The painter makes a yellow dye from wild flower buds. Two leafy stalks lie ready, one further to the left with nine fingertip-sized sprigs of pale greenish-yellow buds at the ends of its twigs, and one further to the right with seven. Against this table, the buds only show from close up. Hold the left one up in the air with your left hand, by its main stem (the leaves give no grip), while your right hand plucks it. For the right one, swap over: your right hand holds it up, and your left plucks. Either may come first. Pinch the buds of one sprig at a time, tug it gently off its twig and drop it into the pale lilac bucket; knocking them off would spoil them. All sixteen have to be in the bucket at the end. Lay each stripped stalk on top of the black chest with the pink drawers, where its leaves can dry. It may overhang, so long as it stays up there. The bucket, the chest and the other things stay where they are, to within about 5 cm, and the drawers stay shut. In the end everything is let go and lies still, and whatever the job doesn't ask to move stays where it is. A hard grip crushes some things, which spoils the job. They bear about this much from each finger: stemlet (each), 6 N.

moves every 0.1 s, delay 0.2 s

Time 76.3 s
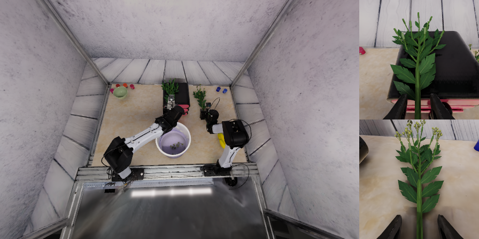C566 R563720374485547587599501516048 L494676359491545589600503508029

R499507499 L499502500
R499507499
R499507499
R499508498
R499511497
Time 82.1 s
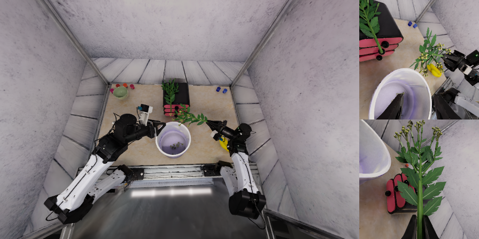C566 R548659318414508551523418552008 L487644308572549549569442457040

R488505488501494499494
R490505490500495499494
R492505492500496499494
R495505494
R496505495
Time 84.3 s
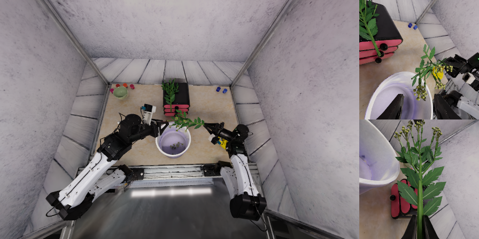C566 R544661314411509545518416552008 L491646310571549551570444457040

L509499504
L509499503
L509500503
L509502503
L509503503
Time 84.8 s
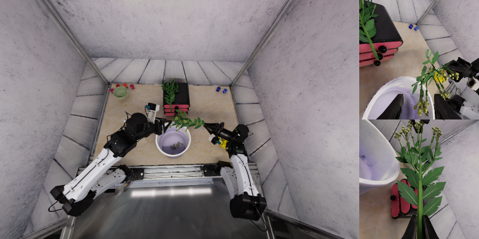C566 R544661314411509545518416552007 L494648313570548552571444457040

L508502502
L506500500
L504499499
L503498498
L503499498
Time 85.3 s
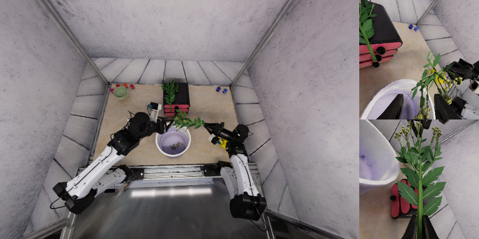C566 R544661314411509545518416552007 L497649315570548552571444457040

L503499498
L502499498
hold
hold
hold
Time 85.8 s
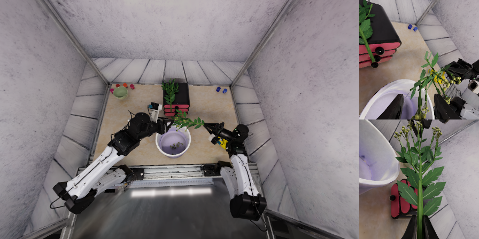C566 R544661314411509545518416552007 L497649314571548552570444457040

L500500500500501500468
L500500500500501500468
L500500500500501500484
hold
hold
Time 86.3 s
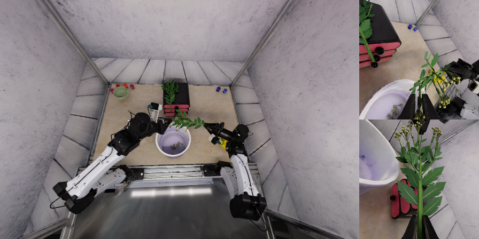C566 R544661314411509545518416552007 L497649314571548552570444457007

hold
L497497497
L492495495502501501500
L484489490504502502500
L475484485505503503500
L470483481508503503500
R503501503 L469484480510503504500
R503501504499503500494 L481499477514504506500
R503501503 L495520474516507508500
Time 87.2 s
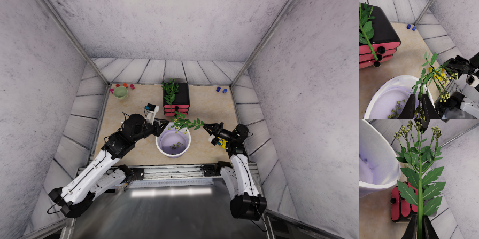C566 R543660313410508543517416551007 L492645311571546553570447452007

R502501502 L505535477516507510500
L509531481518506510500
L506513491518503506500
L502501496516501502500
L499493502512499500532
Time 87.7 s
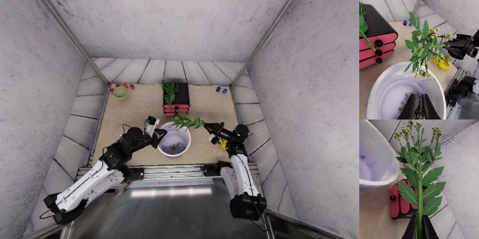C566 R544660314411509545518416551007 L492654300572547551569461439007

L498492503508498499532
L498492502505498499517
L498495502504499499500
L498496501503499500500
L498497500
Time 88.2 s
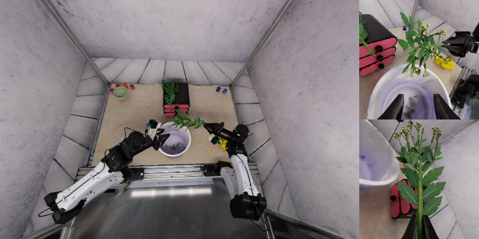C566 R544661314411509545518416552007 L493655299572542555568470433038

L498497500500498498500
L498497500498498496500
L499499501493496492500
L500500502488494489500
L501500502484492485500
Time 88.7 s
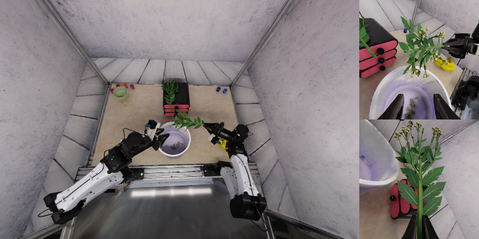C566 R544660314411509545518416552007 L492654300572541557569471433038

L501499503481491482500
L500498503480490480500
L500497504479490480500
L501496504479490479500
L501496505479490479500
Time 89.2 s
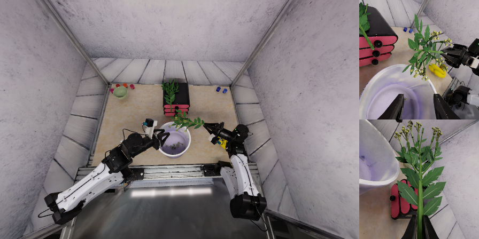C566 R544660314411509545518416552007 L493655300574537556567448447038

L501497506479489479500
L501496507479489479500
L507497513485492484500
L512500516490495490500
L515503518494497494500
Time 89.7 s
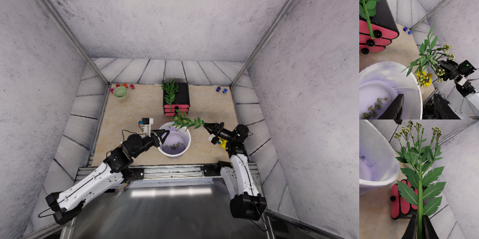C566 R544660314411509545518416552007 L493654301575532558557424468038

L514503516496498497500
L511498513498498497500
L507491510500499496500
L506489509501499496500
L507490509500499496500
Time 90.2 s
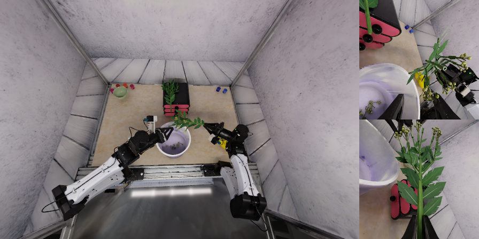C566 R544660314411509545518416552007 L498658306575534557555420475038

L508490510500499496500
L508490510500499497500
L507489509500499497500
L504488507500499497500
L502488505501499496500
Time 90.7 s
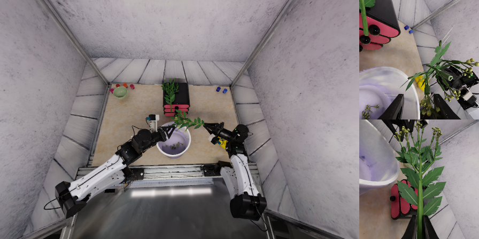C566 R544660314411509545518416552007 L501659309575533557555420475038

L502489504500499497500
L501489504500499497500
L501491504
L501493503
L500496503
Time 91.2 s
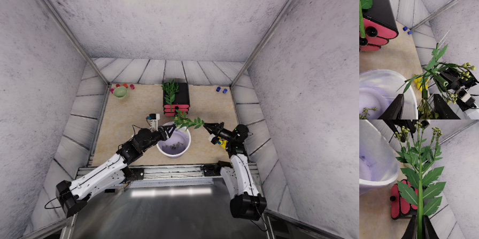C566 R544660314411509545518416552007 L501657309575532558553419475038

L499498502
L499499502
hold
hold
hold
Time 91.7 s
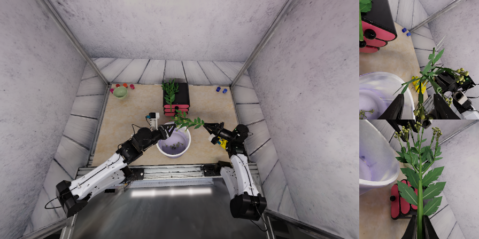C566 R544660314411509545518416552007 L501655310575531559552418475038

hold
L501500499500500500470
L500500499500500500470
L500500500500500500484
hold
hold
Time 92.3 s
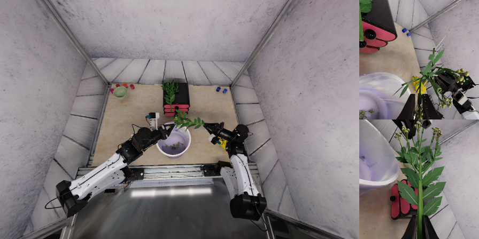C566 R544660314411509545518416552007 L501655310575531559552418476008

hold
L496500496501501501500
L492499493503501503500
L483497486505502506500
L476498480507502509500
L474500479509503512500
L476506481510503514500
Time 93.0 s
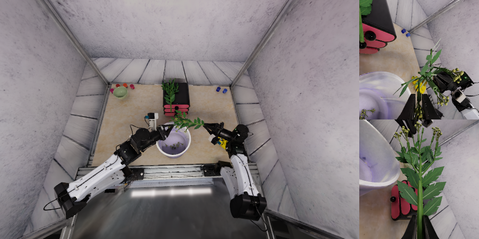C566 R543660314411509544517416552007 L499653308575529559553420473007

L484514486511504518500
L490519489512504521500
L494519492514504523500
L496515493516504523500
L497510493517505523500
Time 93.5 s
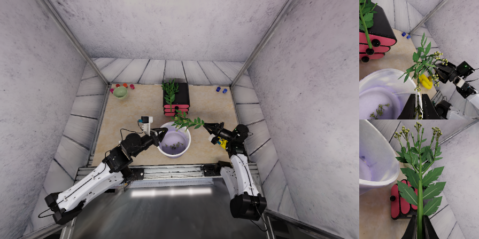C566 R544660314411509545518416552007 L493651302574531560561432460007

L497505495518504522500
L497504496518504520500
L498507497516504519500
L498508498513503516500
L498507499510502513500
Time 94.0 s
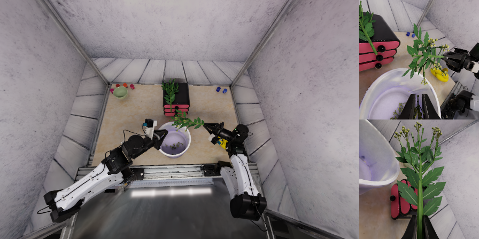C566 R544660314411509545518416552007 L493652300570536562571456445007

L498505499506501509534
L498504499504500506534
L498503499502500505518
L498503498502500504500
L499504498501500504500
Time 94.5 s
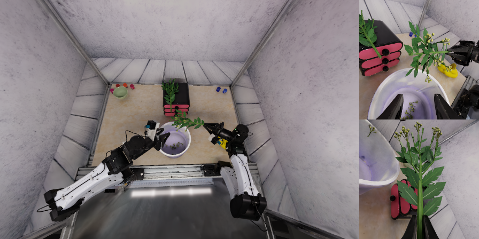C566 R544660314411509545518416552007 L492653300567538564574469441040

L499504498
L502501498499498502500
L506497498498497501500
L516490495495492502500
L523485494491487502500
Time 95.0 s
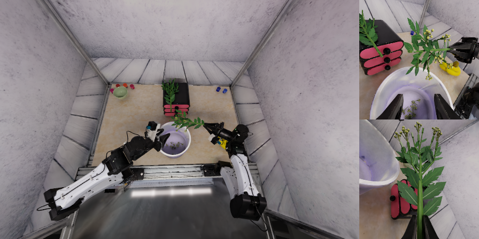C566 R544660314411509545518416552007 L492654300566540564575472440040

L528485504490485502500
L523492516490483502500
L514503520491484502500
L509508519494489501500
L506509517496493500500
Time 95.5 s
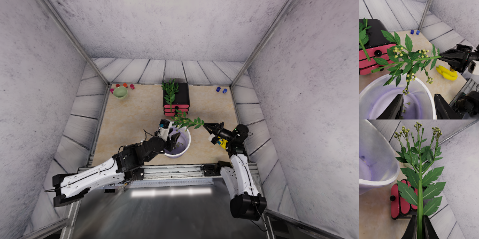C566 R544660314411509545518416552007 L505647300558547566581471449040

L507509516497496499500
L507506516498497498500
L508503514499498497500
L508500510499499496500
L508499509499499496500
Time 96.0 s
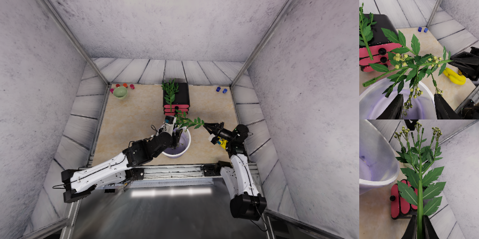C566 R544660314411509545518416552007 L508652305552552568586473456040

L508499509499500496500
L508499510499500496500
L508500509499500496500
L507499507500500496500
L506498505500500496500
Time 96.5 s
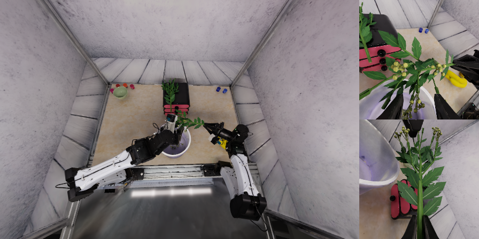C566 R544660314411509545518416552007 L509653308551552569586472457040

L504498504500500497500
L503499503
L503500503
L503500503
L502500503
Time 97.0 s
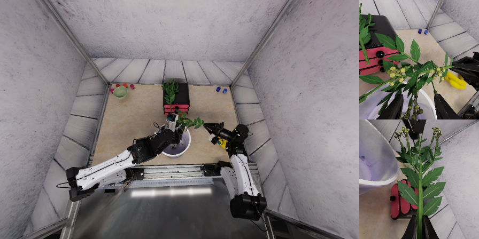C566 R544660314411509545518416552007 L510652309552551569586471457040

L501500502
hold
hold
hold
hold
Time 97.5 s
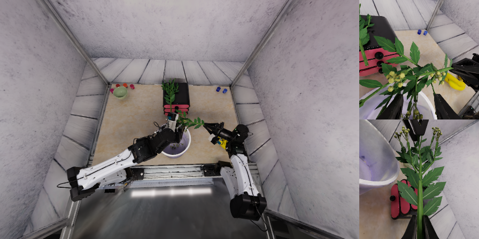C566 R544660314411509545518416552007 L511652309553550569585470457040

hold
L500501500499500500468
L500501500499500500468
L500501500499500500484
hold
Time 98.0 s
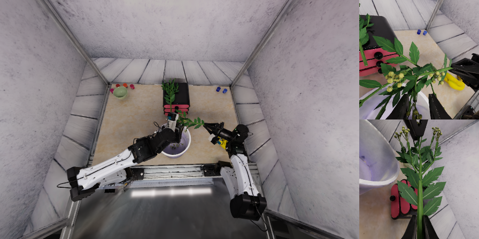C566 R544660314411509545518416552007 L511652309553550569585470457017

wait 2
L498499496
L495497493
L489494485500502501500
L483489478
L478486473501503501500
